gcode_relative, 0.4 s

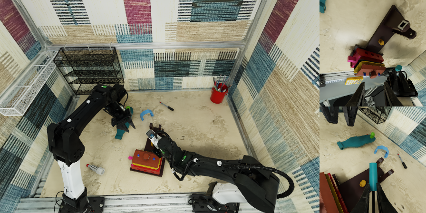R 268 -44 150, 78 44 -45, 60 -73 33, 13. L 305 81 193, -24 -44 -87, 37 -87 33, 31. Camera -122 -65 881, 63 0 -77, -3 -100 -2

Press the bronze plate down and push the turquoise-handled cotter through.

T1 G91 G1 X-5.6 Y10.0 Z5.7 A-0.4 B-1.5 C1.4 S0.0
T2 G91 G1 X9.0 Y-26.1 Z19.1 A-7.1 B4.3 C5.2 S30.3
